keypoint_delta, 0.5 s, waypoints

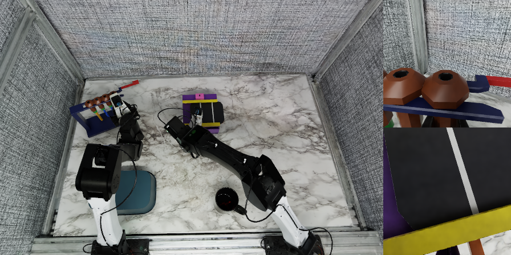R 13 865 393, 13 82 56, 97 0 -23, 0. L -307 787 505, -51 1 86, 86 0 51, 20. Camera 914, 0 90 44, 100 0 0

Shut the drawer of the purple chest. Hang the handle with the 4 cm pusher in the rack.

L500500500512500507489500493
